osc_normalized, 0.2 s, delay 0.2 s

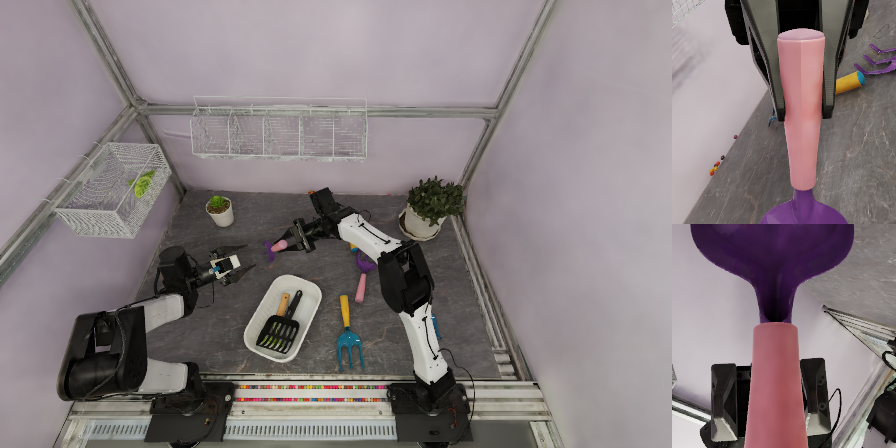R 367 104 179, -22 90 -38, -74 -40 -54, 24. L 330 198 174, 56 -82 -14, -72 -39 -58, 58. Camera -120 -46 889, 63 -2 -78, 0 -100 2

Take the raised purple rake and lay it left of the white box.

[-0.004, 0.000, 0.006, 0.014, -0.002, 0.000, 1.00, 0.003, 0.002, 0.003, -0.004, 0.000, -0.002, -0.29]
